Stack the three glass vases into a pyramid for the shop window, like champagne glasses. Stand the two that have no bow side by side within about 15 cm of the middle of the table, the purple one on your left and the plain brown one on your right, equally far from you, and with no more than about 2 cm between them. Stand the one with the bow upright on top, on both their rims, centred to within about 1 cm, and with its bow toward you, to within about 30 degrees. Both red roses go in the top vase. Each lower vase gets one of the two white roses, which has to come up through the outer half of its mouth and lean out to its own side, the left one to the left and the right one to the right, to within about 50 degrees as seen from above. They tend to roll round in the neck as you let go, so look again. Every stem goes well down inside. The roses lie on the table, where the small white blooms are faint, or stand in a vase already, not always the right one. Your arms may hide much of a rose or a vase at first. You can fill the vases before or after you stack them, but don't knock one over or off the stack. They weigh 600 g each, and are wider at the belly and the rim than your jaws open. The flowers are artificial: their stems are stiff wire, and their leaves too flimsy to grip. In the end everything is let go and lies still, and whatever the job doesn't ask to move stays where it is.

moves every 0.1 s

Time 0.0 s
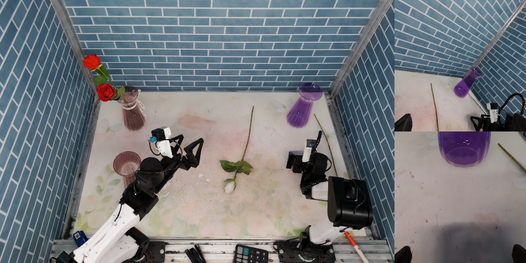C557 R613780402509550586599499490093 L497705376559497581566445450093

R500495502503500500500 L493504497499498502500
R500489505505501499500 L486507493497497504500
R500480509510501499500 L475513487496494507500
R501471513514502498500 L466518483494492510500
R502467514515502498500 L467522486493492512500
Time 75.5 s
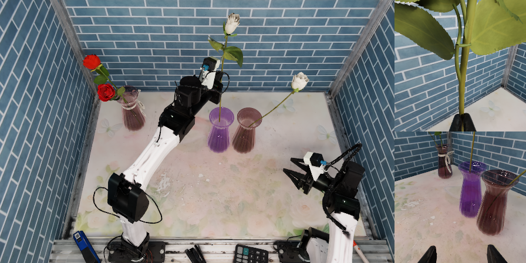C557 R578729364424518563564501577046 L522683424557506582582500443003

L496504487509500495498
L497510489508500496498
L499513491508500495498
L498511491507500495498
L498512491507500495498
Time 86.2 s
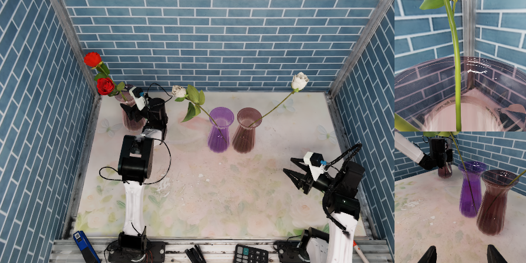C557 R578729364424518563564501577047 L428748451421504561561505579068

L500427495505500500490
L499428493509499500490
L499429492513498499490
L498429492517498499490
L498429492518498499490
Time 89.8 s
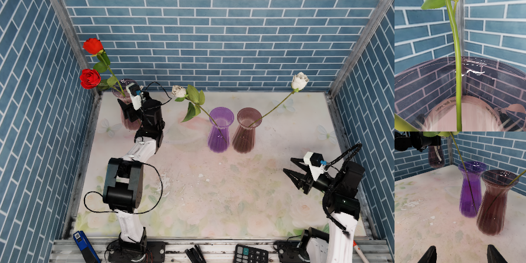C557 R578729364424518563564501577047 L435722433435502576576503565068

L525486463502517499490
L525489463501517499490
L526489464501517499490
L526489464501517499490
L527489464501517499490
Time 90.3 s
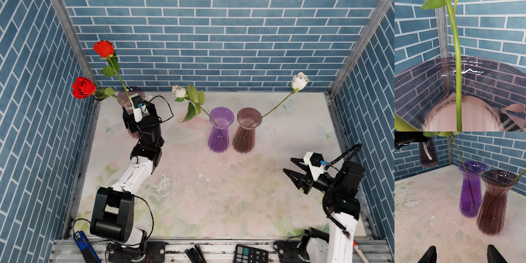C557 R578729364424518563564501577047 L444715418453502588588502547068

L527491464500517499490
L527493465500517500490
L528495466499517500490
L528497467499517500490
L530497468498517500490
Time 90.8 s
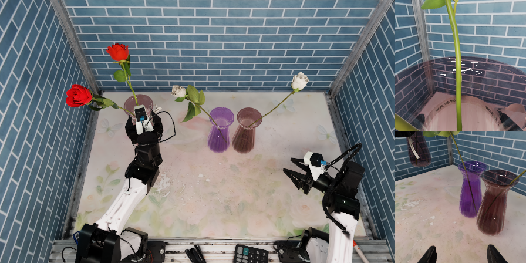C557 R578729364424518563564501577047 L454708403472500596596500528068

L530498469498517500490
L531498470498517500490
L532499472498517500490
L534500473498518500490
L534500475498518500490
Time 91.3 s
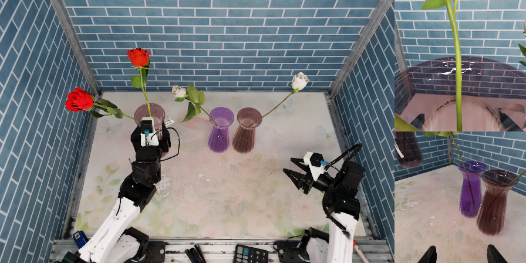C557 R578729364424518563564501577047 L465702389495500600600500505068

L537498478498518501490
L539495480498517500490
L540491482499517500490
L542485486500517499490
L541476488502516497490
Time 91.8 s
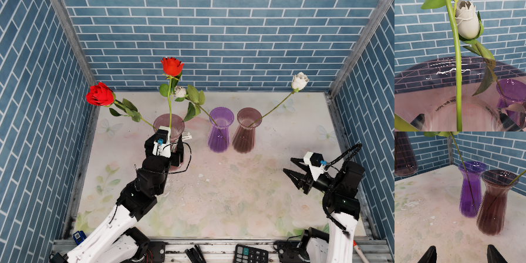C557 R578729364424518563564501577047 L481703379520506598598504480068

L541472490504515495490
L544473497504515495490
L547477504503514496490
L548478508502514496490
L548474512503513495490
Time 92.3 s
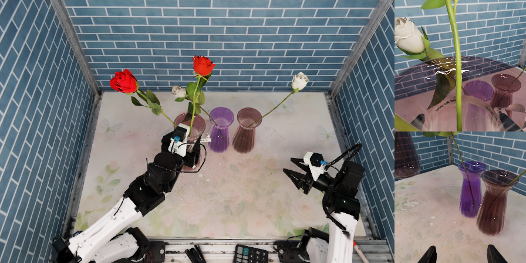C557 R578729364424518563564501577047 L497699378539508592592504461068

L546470515504513494490
L545466518505512492490
L542465523506511492490
L541463526506510491490
L539461528507510491490
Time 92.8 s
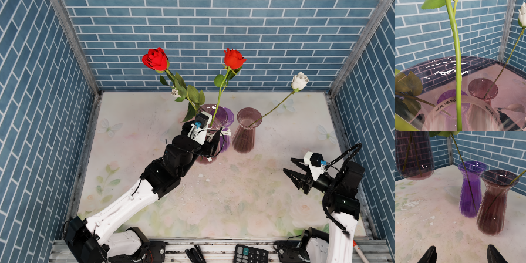C557 R578729364424518563564501577047 L514697385552513584585504447068

L536459531507509490490
L533459533508509490490
L532459534508509490490
L531461535508508490490
L531462536508509491490
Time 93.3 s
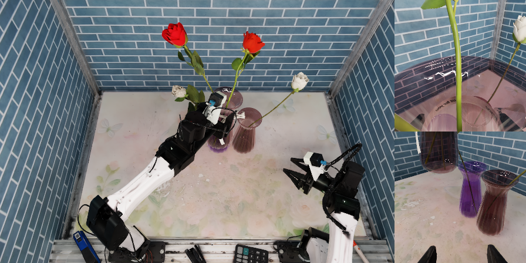C557 R578729364424518563564501577047 L526691399560512579580502440068

L531463536508509491490
L529466537508509491490
L526470537507508492490
L523473534507508493490
L518476525506506493490
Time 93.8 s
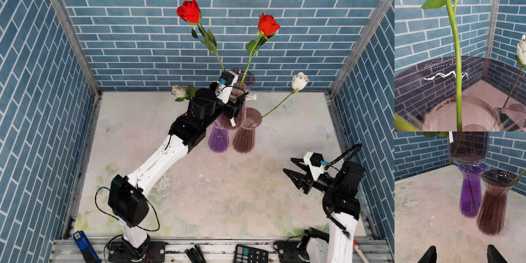C557 R578729364424518563564501577047 L536687414567509574574500433068

L514483519506505493490
L512488515507505493490
L511489515508504493490
L509487517509503492490
L506479513510502491490
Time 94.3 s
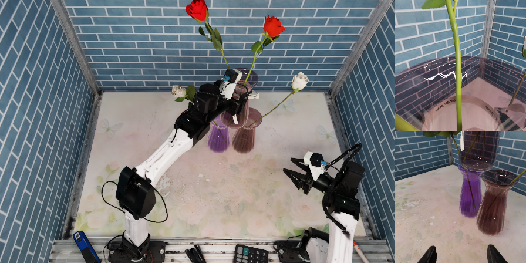C557 R578729364424518563564501577047 L540693419570512570571499430068

L503474508511502491490
L502471504511501490490
L502472503512501490490
L501477503511501491490
L501484503510500492490
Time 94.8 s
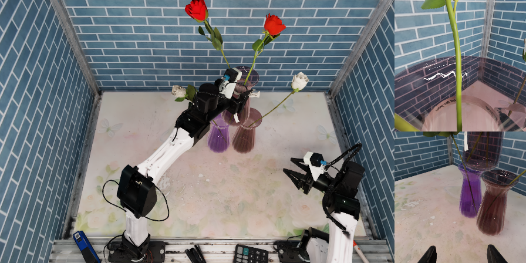C557 R578729364424518563564501577047 L541692420571508570570499429068

L501488503508500493490
L500488502507500494490
L500485502507500493490
L500483502508500493490
L500483502508500493490
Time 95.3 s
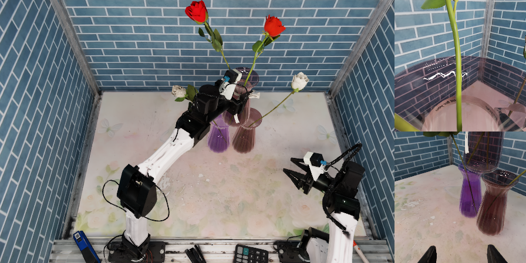C557 R578729364424518563564501577047 L541693420571508570570499429068

L500483502508500493490
L500482501507500494490
L499482501507500494490
L499483501506500495490
L499486501505500496490
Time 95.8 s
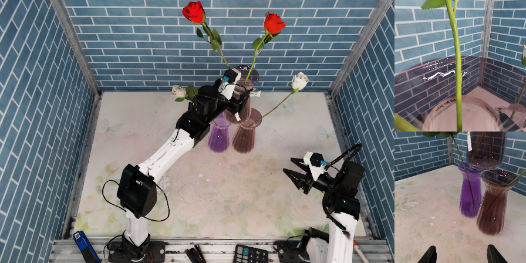C557 R578729364424518563564501577047 L541690420571502570570500429068

L499491501503500497490
L500495500
hold
hold
L501502500
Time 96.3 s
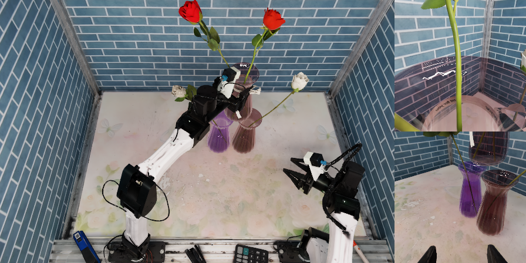C557 R578729364424518563564501577047 L541688420571498570570500429068

L501502500
L501503500
L501502500
L501502500
L500502500
L501502500
L501502500
L500506500
L499509499500500499490
L499513499
L499512498
L498501498
L498494497504500497490
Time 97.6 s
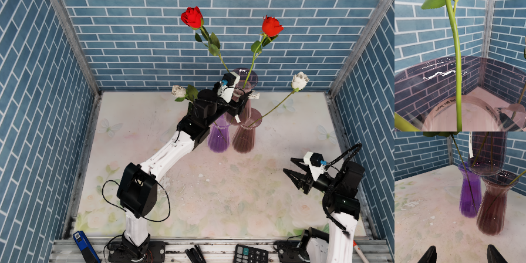C557 R578729364424518563564501577047 L541695421571501570570499429068

L498497497503500498490
L498498497502500498490
L498501497
L498504497
L498505497
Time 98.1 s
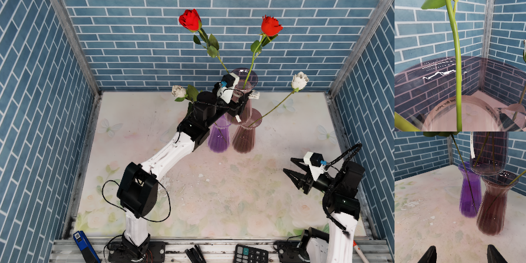C557 R578729364424518563564501577047 L541695421571497570570500429068

L498505497
L498505497
L498506497
L498506497
L498506497
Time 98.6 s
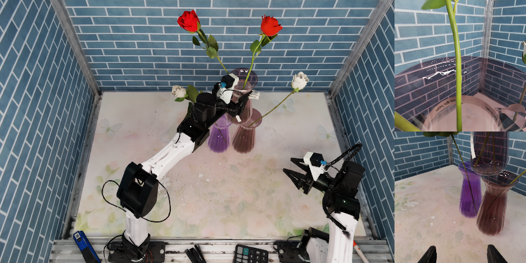C557 R578729364424518563564501577047 L541694421571495570570500429068

L498506498498500502490
L498506499498500502490
L499505499498500502490
L500505500498500502490
L500505500
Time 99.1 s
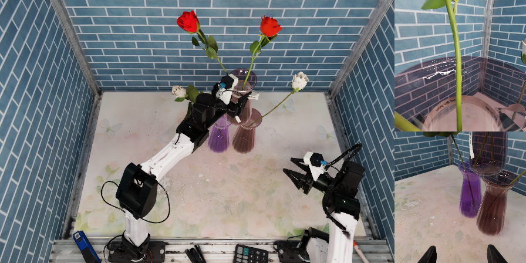C557 R578729364424518563564501577047 L540694420571495570570500429068

L500505500
L500505500
L500505501
L501505501
L501504501
L501505501
L501505501
